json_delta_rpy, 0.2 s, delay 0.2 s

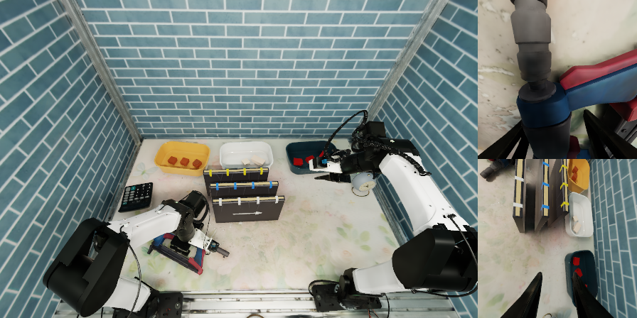R 332 -247 237, 36 55 -75, 90 -2 43, 45. L 196 199 14, 3 2 -100, -90 43 -2, 71. Camera -74 39 800, 64 -3 -77, -5 -100 1

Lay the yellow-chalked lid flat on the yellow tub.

{"right": {"grip": 0.47}, "left": {"position": {"x": 19.5, "y": -9.9, "z": 45.5}, "rotation": {"roll": -4.1, "pitch": 0.8, "yaw": 2.9}, "grip": 0.77}}
